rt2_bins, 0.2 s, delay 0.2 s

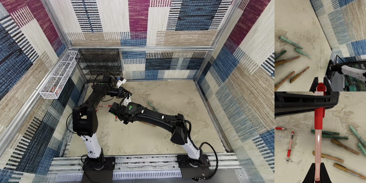R 297 108 199, 71 -2 -70, 2 -100 4, 8. L 389 103 232, 4 -94 -33, -41 -31 86, 9. Camera -119 58 888, 63 -1 -78, -3 -100 -1

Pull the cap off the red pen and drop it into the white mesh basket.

0 128 128 128 128 128 128 255 128 128 128 128 128 128 255
